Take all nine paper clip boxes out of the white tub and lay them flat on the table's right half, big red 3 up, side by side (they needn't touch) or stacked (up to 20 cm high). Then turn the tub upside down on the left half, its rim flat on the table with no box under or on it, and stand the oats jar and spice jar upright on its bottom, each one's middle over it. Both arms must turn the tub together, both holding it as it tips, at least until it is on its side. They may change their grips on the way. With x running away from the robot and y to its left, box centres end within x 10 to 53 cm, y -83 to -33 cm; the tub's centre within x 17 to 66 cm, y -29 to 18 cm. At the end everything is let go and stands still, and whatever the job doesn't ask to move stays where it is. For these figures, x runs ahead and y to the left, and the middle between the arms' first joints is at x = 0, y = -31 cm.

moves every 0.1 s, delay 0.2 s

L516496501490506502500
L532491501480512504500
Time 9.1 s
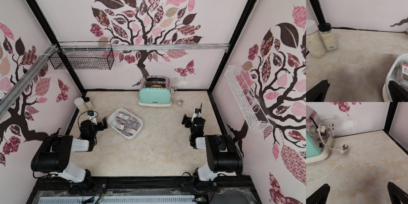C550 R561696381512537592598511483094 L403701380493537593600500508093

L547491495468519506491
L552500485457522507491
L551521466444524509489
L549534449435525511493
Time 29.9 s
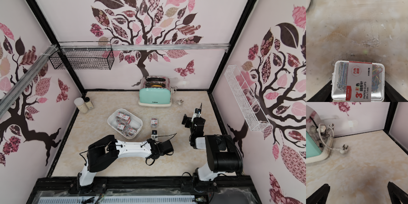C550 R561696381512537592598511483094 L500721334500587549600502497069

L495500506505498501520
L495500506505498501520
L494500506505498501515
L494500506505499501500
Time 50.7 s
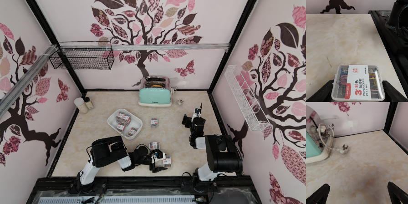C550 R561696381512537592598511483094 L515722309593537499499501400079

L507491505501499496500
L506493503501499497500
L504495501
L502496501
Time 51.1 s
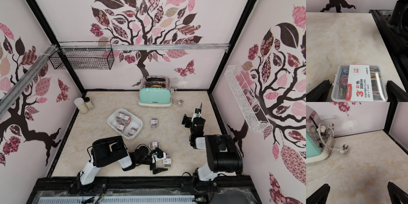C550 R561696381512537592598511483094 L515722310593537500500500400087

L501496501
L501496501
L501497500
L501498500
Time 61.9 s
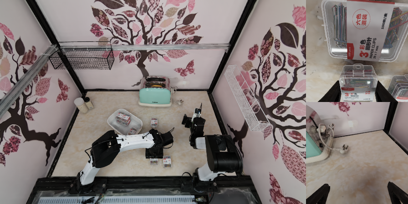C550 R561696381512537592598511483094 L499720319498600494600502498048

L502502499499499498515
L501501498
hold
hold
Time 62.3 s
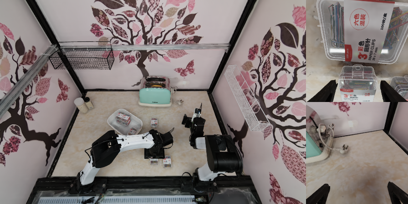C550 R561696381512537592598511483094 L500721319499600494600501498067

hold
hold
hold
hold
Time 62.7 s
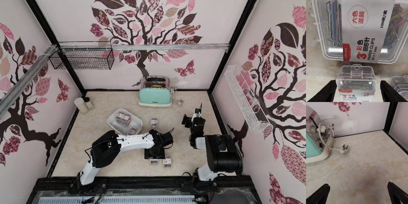C550 R561696381512537592598511483094 L500721319500600493600500499067

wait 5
L500481501
L500464501
L494435503501498501500
L489410505502497501500
L473416525506489500500
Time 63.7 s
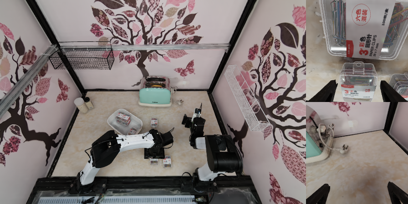C550 R561696381512537592598511483094 L500718318499600492600501499067

L456434545509480501500
L439467561510473505500
L436488567510471507500
L437500565509472508506
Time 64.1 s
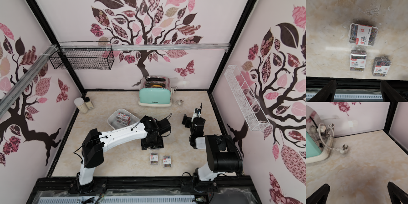C550 R561696381512537592598511483094 L496694327505600498599495511067

L439501563509472507506
L441496564511472505506
L441493565512472504500
L441491565512472504500
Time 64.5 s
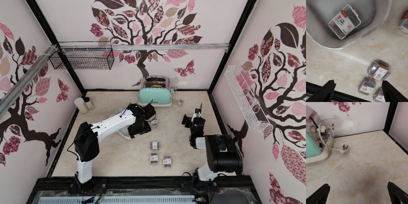C550 R561696381512537592598511483094 L476694349497600504591501542073

L442490566513472504500
L445490570514472504500
L446495572513472504500
L449509571512475504505
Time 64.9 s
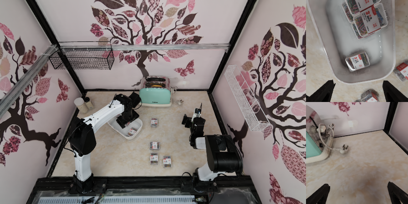C550 R561696381512537592598511483094 L456692369493599513574497568075

L451519569511477503505
L463530547507485504500
L475536529503492504500
L488525515502497503500
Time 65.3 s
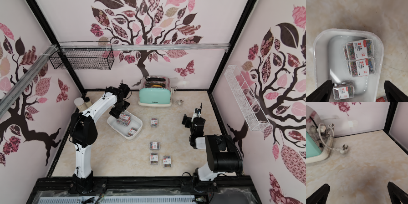C550 R561696381512537592598511483094 L440694390487597519553491584079

L495516509501499503500
L497508508502500503500
L497506507501500503500
L497506506
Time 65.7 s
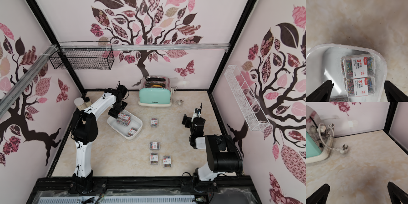C550 R561696381512537592598511483094 L436700393485597519549491587079

L496507505500500503500
L497505505
L498501504
L500497504
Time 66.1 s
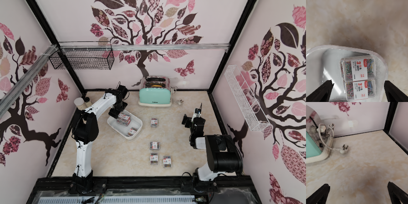C550 R561696381512537592598511483094 L435702394484597518549492587079

L500497503
L500498502
hold
hold
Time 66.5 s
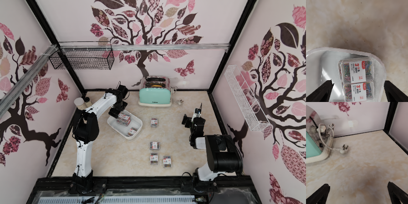C550 R561696381512537592598511483094 L435702395483597520549491587079

hold
L503513499497495494500
L505526498494491487500
L505532499494491488500
L503532498495493490500
L503528497497496493500
L504524497499498495500
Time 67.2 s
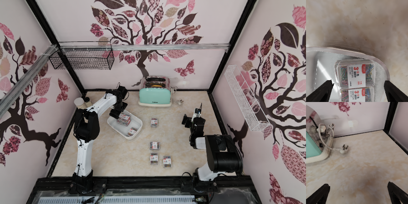C550 R561696381512537592598511483094 L435708396488598516544491589079

L504517498499498496500
L503511498499498496500
L503507498499498497500
L502506497499498497500
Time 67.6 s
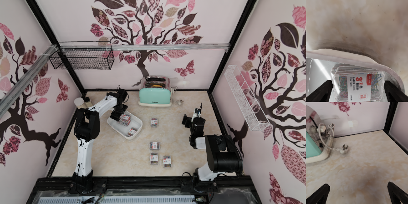C550 R561696381512537592598511483094 L435713396490598515542491590079

L502506497499498497500
L502506497499498497500
L502504498499499497500
L501501499
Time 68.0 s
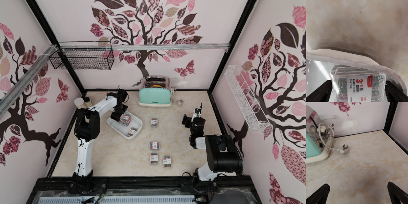C550 R561696381512537592598511483094 L435714395490598514542491590079

hold
L501500500500500499476
L500499500500500500476
L500499499500500500486
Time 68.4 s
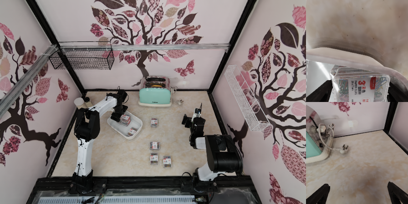C550 R561696381512537592598511483094 L436715395492599514541490591075

L499499498499500501487
L499499498499500501488
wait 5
L498484500
L496468500
L496445497500502501490
L495429492499505501490
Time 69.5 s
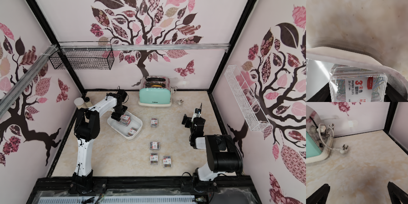C550 R561696381512537592598511483094 L436714395493599513541491591069

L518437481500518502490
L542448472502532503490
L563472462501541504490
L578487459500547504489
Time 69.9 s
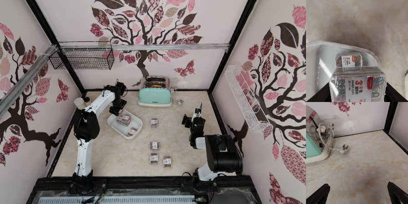C550 R561696381512537592598511483094 L438698395493599515546490588068

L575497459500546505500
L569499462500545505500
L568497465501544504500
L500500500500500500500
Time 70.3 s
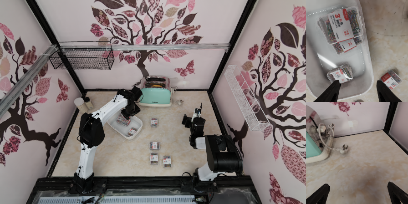C550 R561696381512537592598511483094 L465695380497599516581494558056

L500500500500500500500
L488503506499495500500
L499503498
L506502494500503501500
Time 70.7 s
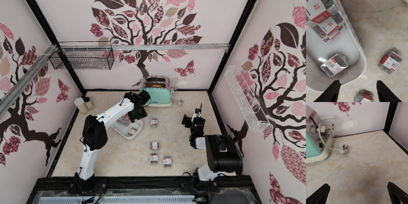C550 R561696381512537592598511483094 L472695376499599516589494545056

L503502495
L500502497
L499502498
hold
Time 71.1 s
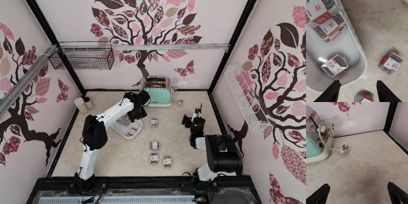C550 R561696381512537592598511483094 L473695375498599516589494544056

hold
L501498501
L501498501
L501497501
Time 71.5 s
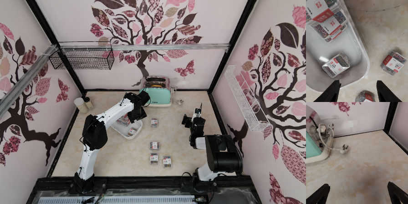C550 R561696381512537592598511483094 L473696374497599515590496544056

L500497501
L500497501
L500497501
L490493508502512500500
L480490515503524500500
L472485520504535501500
L466480525505541500500
L469479525505548499500
L474481522505553499500
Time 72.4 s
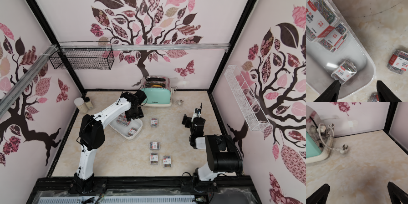C550 R561696381512537592598511483094 L466695377498599516597498524056

L478484522505556499505
L479486523506558499505
L477495527507552498500
L475501531509545497500
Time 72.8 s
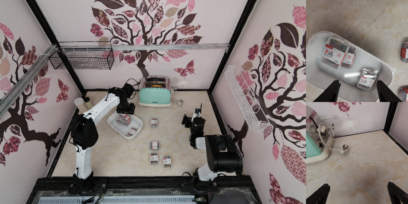C550 R561696381512537592598511483094 L455691383504598519598500479059

L481513524506529496500
L487525514502515496500
L498524506499508496500
L504515505499504495500
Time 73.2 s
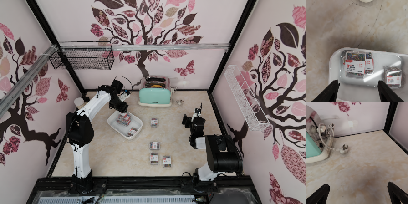C550 R561696381512537592598511483094 L443692389510597520584503446060

L508506507501503495500
L509506506500502495500
L508506505500501495500
L507506504499501495500
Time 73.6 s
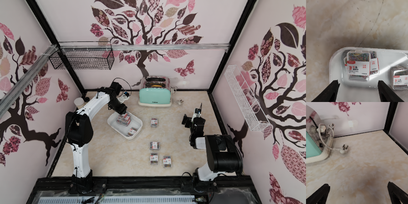C550 R561696381512537592598511483094 L442695390511597520582503442060

L506506503499501496500
L504506502
L501504502
hold
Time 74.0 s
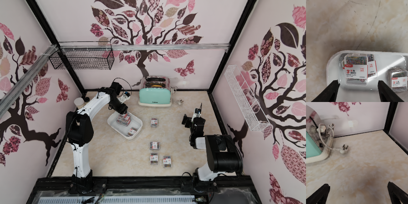C550 R561696381512537592598511483094 L443696390514597519581500441060

L499498501
L498498501
L498498501
L499498501
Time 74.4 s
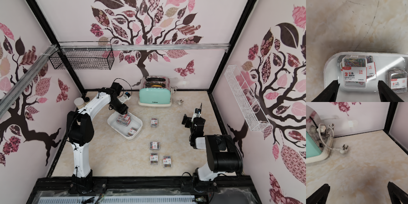C550 R561696381512537592598511483094 L444697390515597519581498441060

hold
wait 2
L497510500500499501500
L495522500500498502500
L495528499
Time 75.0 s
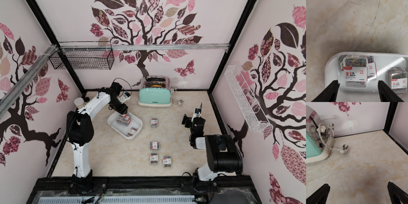C550 R561696381512537592598511483094 L444697391515597519581499441060

L495529499
L496525502
L497524504
L497519502
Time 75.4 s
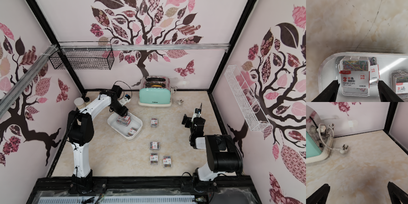C550 R561696381512537592598511483094 L443703390515597518581499441060

L496514501
L496509500
L496507499
L495508497
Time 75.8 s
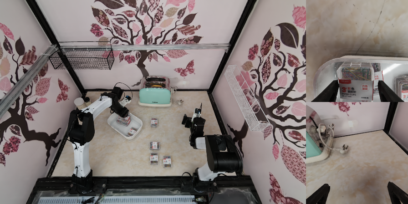C550 R561696381512537592598511483094 L444707391515597519581499441060

L495508497
L496507497
L498503499
L499502499
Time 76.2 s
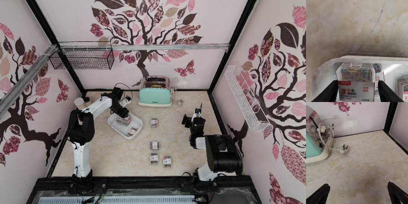C550 R561696381512537592598511483094 L443708391515597519581499441060

hold
hold
hold
L501499500500500500476
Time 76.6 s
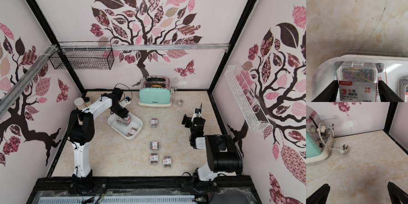C550 R561696381512537592598511483094 L443709391514597519582500442060

L500499500500501500476
L501499500500501500486
L501499500500501500488
L500499500500501500488
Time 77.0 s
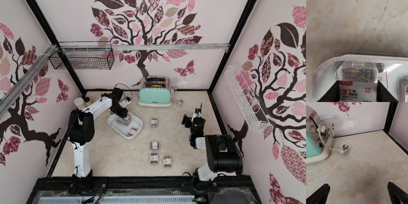C550 R561696381512537592598511483094 L442709391514597519582500442050

L500499500500501500488
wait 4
L500484500
L500468500
L514454492500493500490
L527447482500486500490
L545463466498474500490
L561473456498466500490
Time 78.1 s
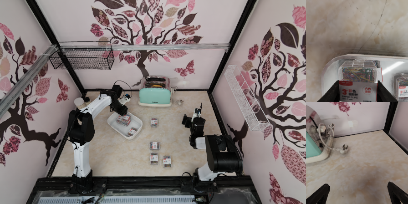C550 R561696381512537592598511483094 L443702391513597519583500444050

L566480452500463500490
L563485453500463500490
L560485457501464500490
L561486461502465500490
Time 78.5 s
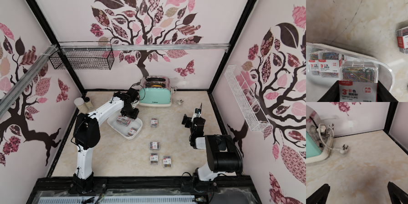C550 R561696381512537592598511483094 L465698378506598517593500463050

L565500468503468498490
L566517470503472498490
L551543477502480498490
L537558487503487498490
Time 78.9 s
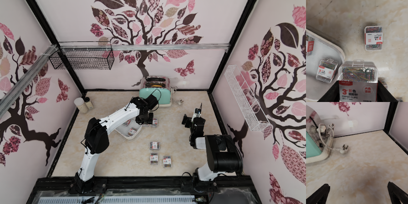C550 R561696381512537592598511483094 L490696365505598520599498488050

L516558496503492499490
L503553503503494501490
L499537504502496501490
L497524502502497501490
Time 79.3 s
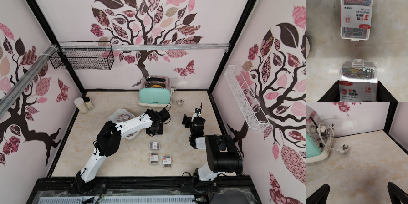C550 R561696381512537592598511483094 L501714357501598518600499496050

L498511502502498501490
L498505501502498501490
L498504501502498501520
L497504500501498501520
